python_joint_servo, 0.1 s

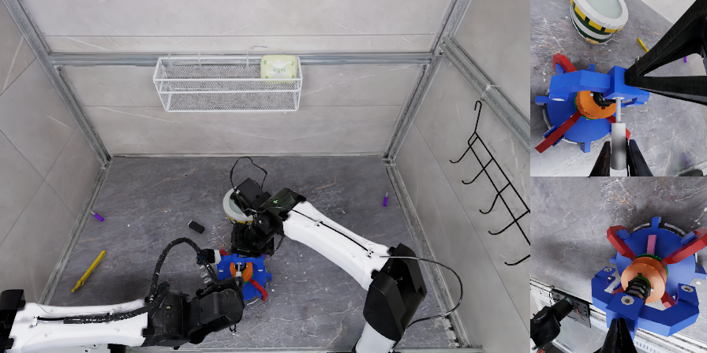R joints 47 97 87 -60 -17 49, 231 3 176, 1 42 -91, -1 -91 -42, 0. L joints -79 73 46 -23 -39 -76, 166 13 152, 70 -36 -61, -1 -86 50, 12. Camera -120 -51 885, 65 -1 -76, -2 -100 0
right.servo_j([0.813, 1.699, 1.523, -1.054, -0.291, 0.858])
right.gripper.move(0.000)
left.servo_j([-1.379, 1.274, 0.798, -0.405, -0.673, -1.331])
left.gripper.move(0.012)

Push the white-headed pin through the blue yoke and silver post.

left.servo_j([-1.378, 1.274, 0.798, -0.405, -0.672, -1.328])
left.gripper.move(0.000)
